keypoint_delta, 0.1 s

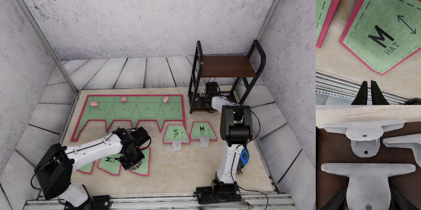R 279 837 662, 7 82 57, 99 0 -11, 63. L -130 824 266, 10 98 -16, 83 0 55, 4. Camera 892, -2 79 62, 100 3 0

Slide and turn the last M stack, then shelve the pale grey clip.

R501481459495496506504497505 L500500500496500498504500503
